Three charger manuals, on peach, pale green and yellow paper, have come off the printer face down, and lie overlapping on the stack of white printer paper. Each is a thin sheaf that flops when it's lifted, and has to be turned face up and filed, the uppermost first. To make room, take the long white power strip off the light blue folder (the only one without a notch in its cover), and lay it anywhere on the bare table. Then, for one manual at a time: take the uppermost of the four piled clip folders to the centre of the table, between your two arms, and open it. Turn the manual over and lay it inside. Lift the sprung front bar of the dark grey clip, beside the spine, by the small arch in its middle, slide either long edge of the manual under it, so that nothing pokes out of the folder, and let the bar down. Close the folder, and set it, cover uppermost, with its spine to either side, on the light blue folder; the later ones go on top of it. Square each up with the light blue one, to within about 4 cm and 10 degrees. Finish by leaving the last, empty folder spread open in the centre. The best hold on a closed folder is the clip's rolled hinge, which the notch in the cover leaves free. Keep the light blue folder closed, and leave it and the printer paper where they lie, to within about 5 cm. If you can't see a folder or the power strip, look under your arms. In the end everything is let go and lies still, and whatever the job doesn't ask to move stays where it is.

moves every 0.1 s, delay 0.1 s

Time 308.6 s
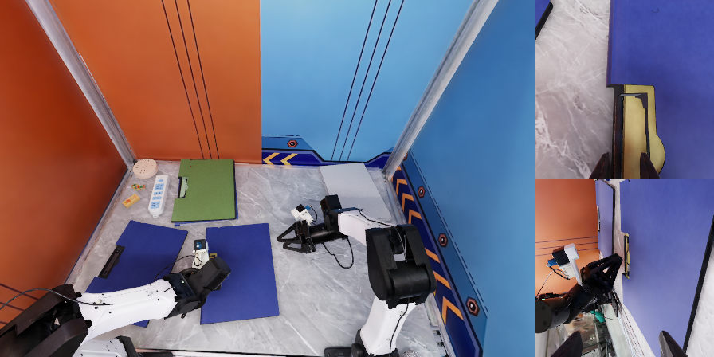C549 R515683337407535491535594502055 L454705325492575566599501510022

L498514499
L498512499
L497510498
L497509498
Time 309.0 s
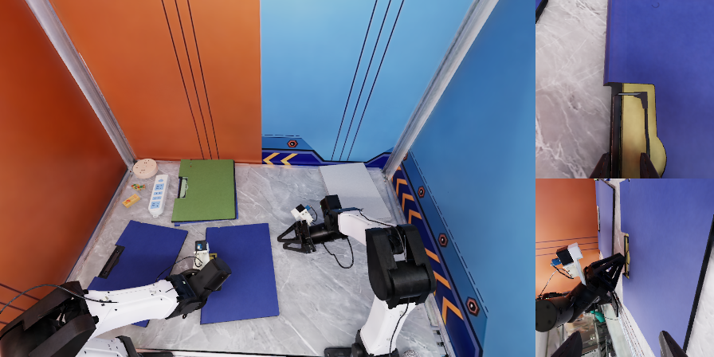C549 R515683337407535491535594502055 L455706325493575566599500510022

L496510497
L496510497
L496509497
L496508496
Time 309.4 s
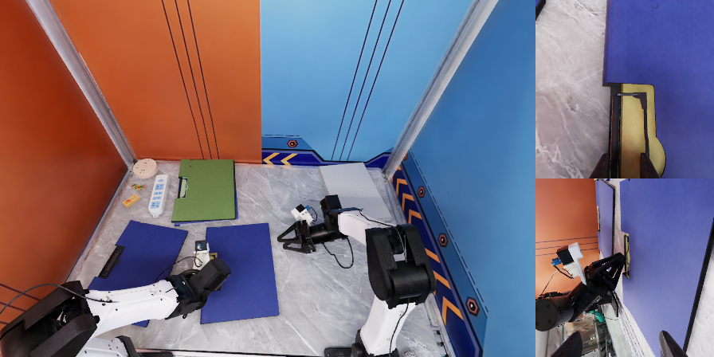C549 R515683337407535491535594502055 L455706326494574567599499510022

L496508495497500502500
L496508494496500502500
L495508494496500502500
L495508494496500502500
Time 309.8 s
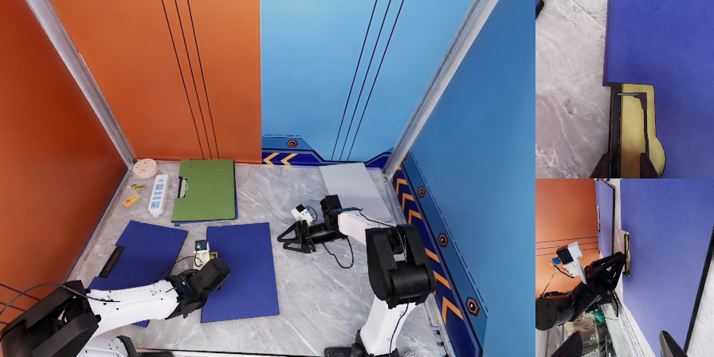C549 R515683337407535491535594502055 L455706326494574567599499510022

L495508493496500502500
L497503496496501502500
L500498499496501503500
L500498499496501503500
L500497499497500502500
L500488496
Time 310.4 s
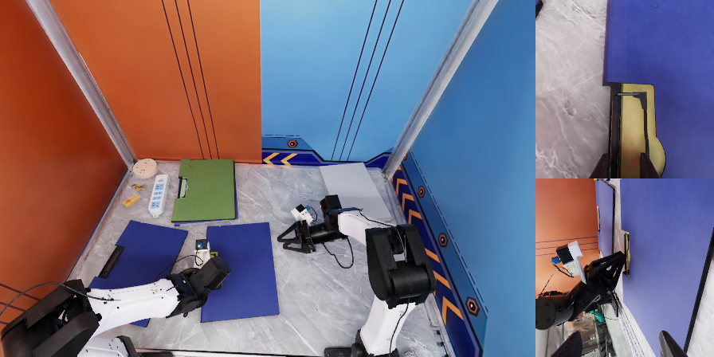C549 R515683337407535491535594502055 L455706326494575566600500510022

L500478494
L498472491
L499466490
L501471494502499498500
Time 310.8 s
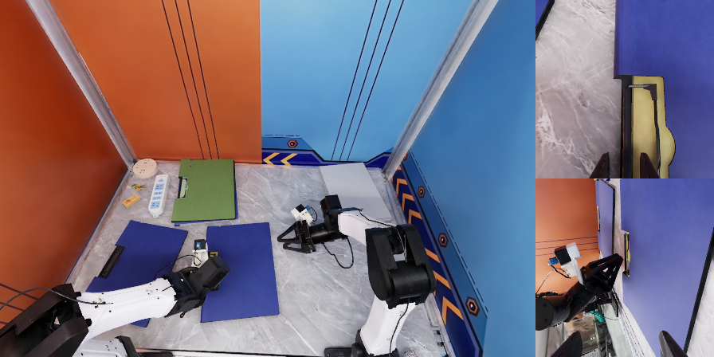C549 R515683337407535491535594502055 L453703324491577564599503510022

L503480497
L504486501
L505487502503499498500
L507486504503499497500
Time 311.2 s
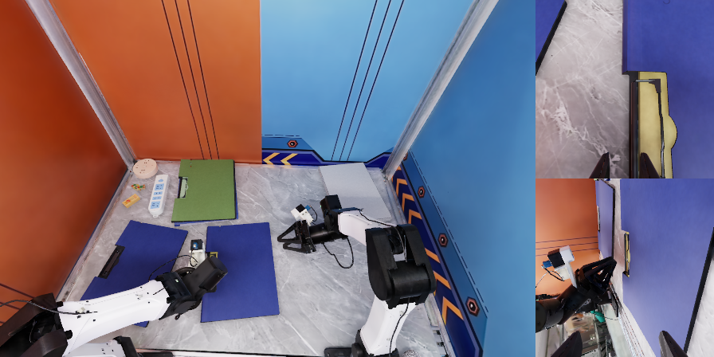C549 R515683337407535491535594502055 L452701322490578562599505509022

L507485504504499497500
L506486505504499497500
L504490504503499498500
L501494503
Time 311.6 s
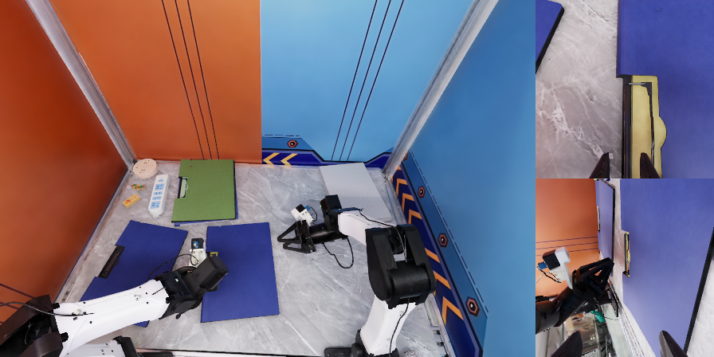C549 R515683337407535491535594502055 L454698322493577564600501510022

L499498501
hold
hold
hold
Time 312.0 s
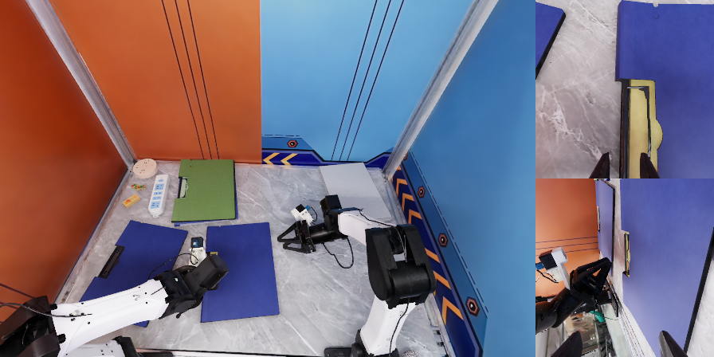C549 R515683337407535491535594502055 L454697323492576564599501511022

hold
hold
L500505502
L500509505
L500513507
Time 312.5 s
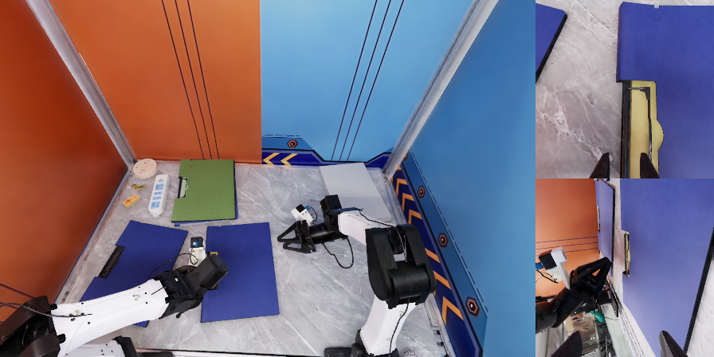C549 R515683337407535491535594502055 L454697323492576565599501511022

L500517508
L499518508500502500500
L498519507
L499515505
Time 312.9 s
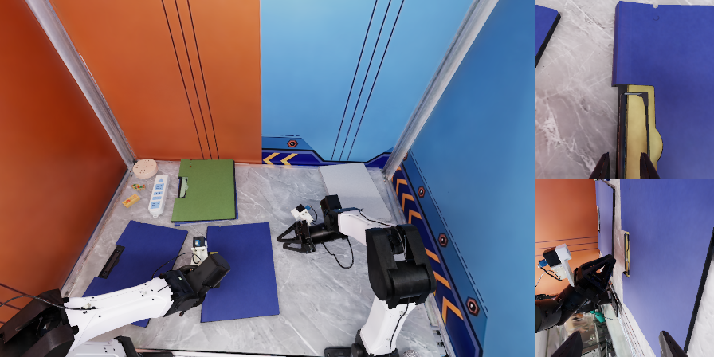C549 R515683337407535491535594502055 L454701325492575566599502511022

L501515503
L501515501
L500518500
L499518499
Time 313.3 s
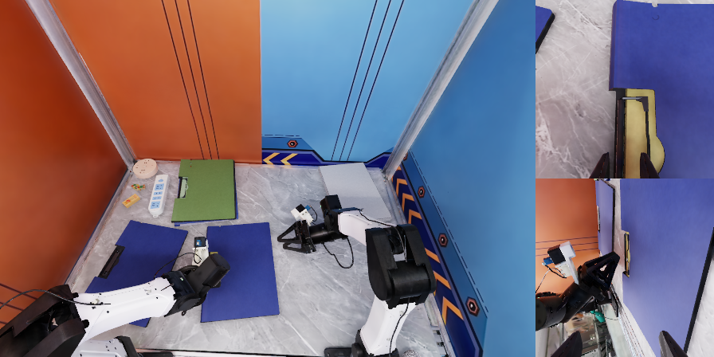C549 R515683337407535491535594502055 L454703326492574566599501510022

L499517499
L499516499
L499514499
L498512499
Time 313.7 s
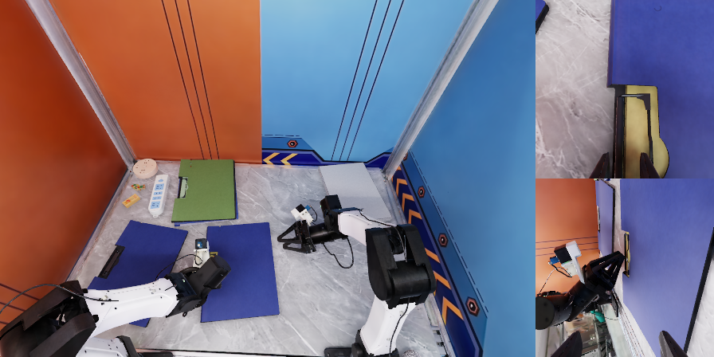C549 R515683337407535491535594502055 L455706326492574566599501510022

L498510498
L498509498
L498510497497501500500
L498510497497501500500
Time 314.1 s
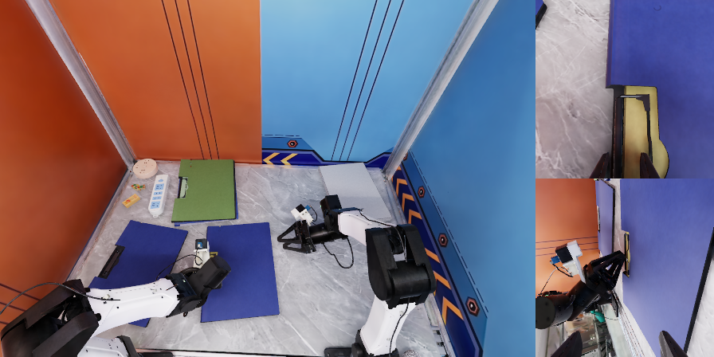C549 R515683337407535491535594502055 L455706327493574567600501510022

L498508497
L499505498
L500502499
L500502499
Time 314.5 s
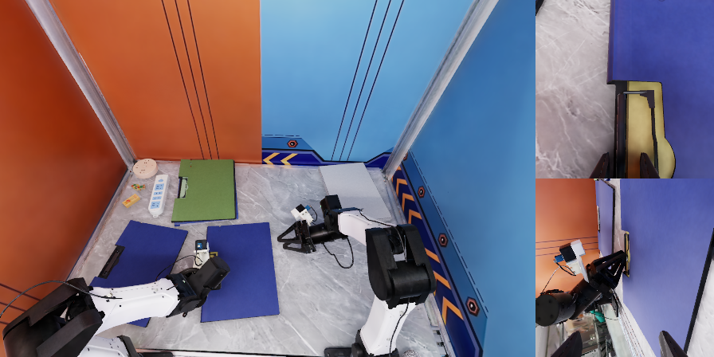C549 R515683337407535491535594502055 L454708326493575566600501509022

L500502498
L500502498
L500502499
L500502498
L500502498
L500502498
L500502499
L500502499
L500502499
L499501499
hold
L499500499499500500478
L499500499499500500478
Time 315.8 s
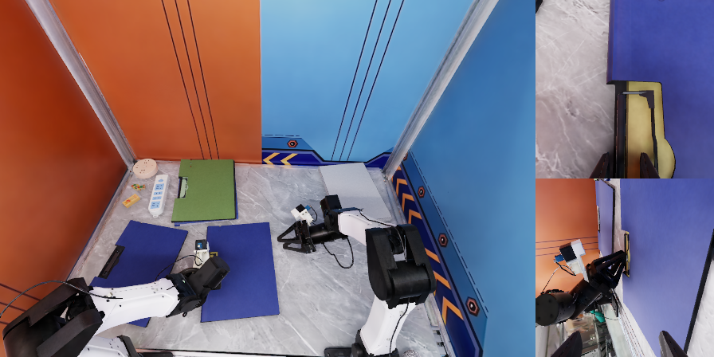C549 R515683337407535491535594502055 L455708327494575566600500509009

L498501498499500501491
L498501498499500502495
L498501498499500501495
L498501498499500501495
L498501498
L498501498
L498500499
L499500499
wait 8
L499487499
L499473499500500499495
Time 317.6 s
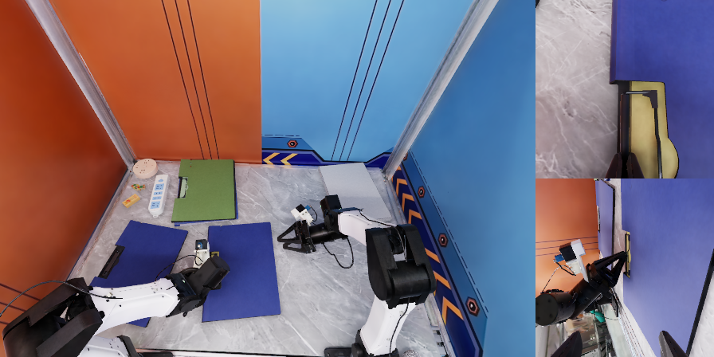C549 R515683337407535491535594502055 L454707326494576565600501509006

L500461501
L503452506503499496495
L508446512506498494495
L511441516509498491495
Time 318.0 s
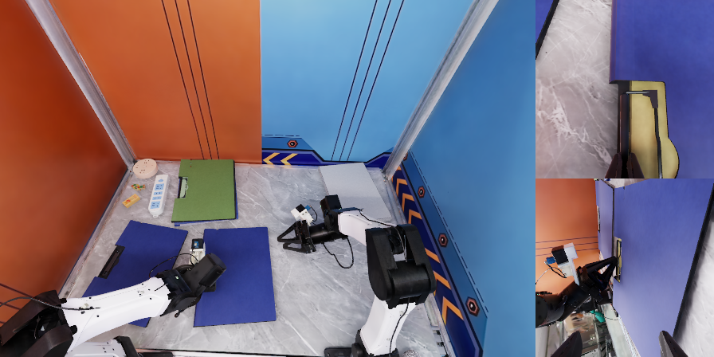C549 R515683337407535491535594502055 L451700322491581558600506507006

L513436519511498490495
L514434520512497489495
L514447520512497490495
L513462519512497490495
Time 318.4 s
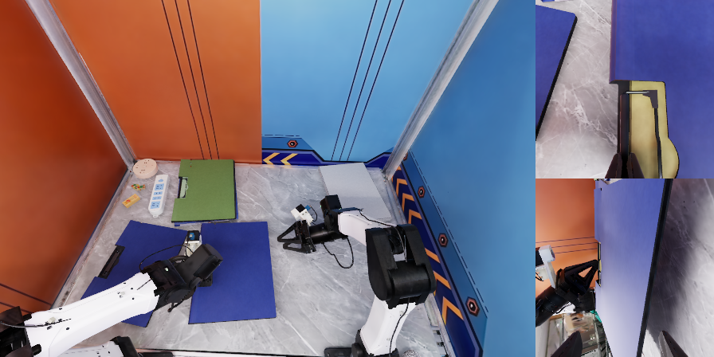C549 R515683337407535491535594502055 L451688322492581557600504507006

L511473518512497491495
L512475519512497491495
L514474522514497490495
L515473523514497489495
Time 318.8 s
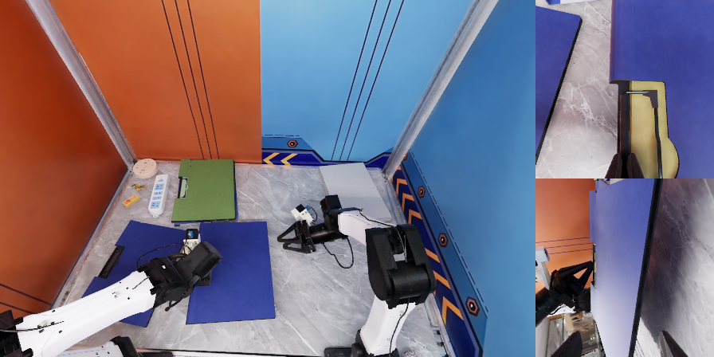C549 R515683337407535491535594502055 L450688321491583556600506507006

L515474523514497489495
L515476522513497490495
L514481519512498492495
L510487515509498494495
